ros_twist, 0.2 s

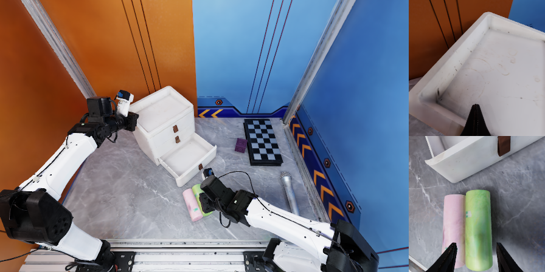R 210 -68 96, 44 37 -82, 38 -90 -21, 48. L 492 232 281, 82 -28 -50, -33 -94 -1, 0. Camera -58 -63 795, 65 0 -76, 0 -100 -1

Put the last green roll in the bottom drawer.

right_twist: {linear: {x: 0.027, y: 0.039, z: -0.040}, angular: {x: 0.12, y: -0.08, z: 0.07}}
right_gripper: {position: 0.055}
left_twist: {linear: {x: 0.000, y: 0.000, z: 0.000}, angular: {x: 0.00, y: 0.00, z: 0.00}}
left_gripper: {position: 0.000}
